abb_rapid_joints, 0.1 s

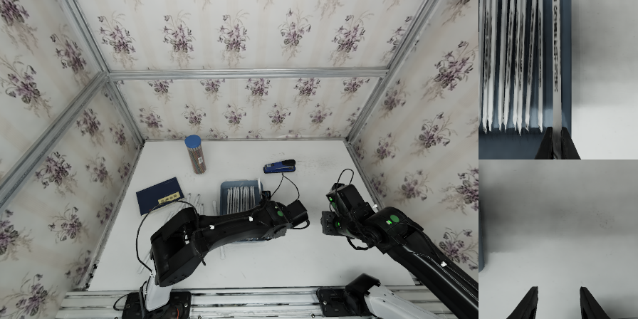R joints 26 56 51 -64 14 29, 201 -246 164, 45 -4 -89, -9 -100 0, 39. L joints -65 115 87 -52 -21 -65, 229 -46 74, 40 1 -92, 3 -100 0, 7. Camera -60 51 789, 65 -1 -76, -2 -100 0
T_ROB_R: MoveAbsJ [26.1,56.2,51.1,-63.7,14.4,29.3], vmax, fine, tool0;
T_ROB_R: g_MoveTo 39.5;
T_ROB_L: MoveAbsJ [-65.4,114.7,86.6,-51.7,-20.7,-64.8], vmax, fine, tool0;
T_ROB_L: g_MoveTo 6.7;

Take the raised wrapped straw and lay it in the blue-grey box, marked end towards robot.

T_ROB_R: MoveAbsJ [26.1,56.1,51.1,-62.9,14.6,29.2], vmax, fine, tool0;
T_ROB_R: g_MoveTo 40.1;
T_ROB_L: MoveAbsJ [-65.4,114.9,87.0,-52.5,-21.9,-65.0], vmax, fine, tool0;
T_ROB_L: g_MoveTo 5.2;
